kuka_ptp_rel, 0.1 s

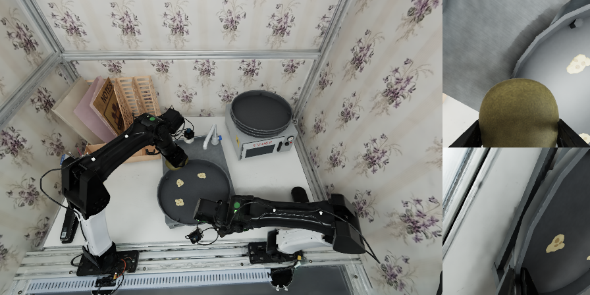R joints 73 68 48 -53 16 -50, 106 -83 111, 35 21 -91, 77 49 41, 5. L joints -35 111 105 -72 3 13, 334 64 164, 14 -15 -98, -74 -67 -1, 68. Camera -151 -71 844, 62 -6 -78, -7 -100 2

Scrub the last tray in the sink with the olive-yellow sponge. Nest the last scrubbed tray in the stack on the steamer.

R: GRIP(0.0)
L: PTP_REL {A1 -1.28, A2 -1.04, A3 -1.09, A4 -0.25, A5 0.84, A6 2.70}
L: GRIP(27.5)
